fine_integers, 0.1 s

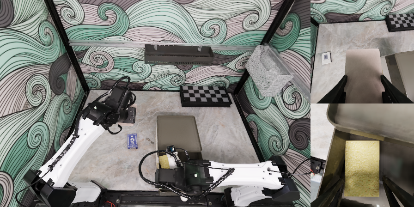R 82 -28 175, 44 13 -89, 29 -96 0, 81. L 300 181 290, 62 -11 -78, -12 -99 5, 58. Camera -144 60 877, 66 -1 -75, 2 -100 2
8184,-2790,17506,-29523,-4462,-7250,8105,29977,18078,29024,28820,-1466,10086,5832

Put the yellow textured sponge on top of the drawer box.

8458,-2488,16821,-29608,-4388,-7321,7864,29974,18077,29013,28820,-1467,10086,5284
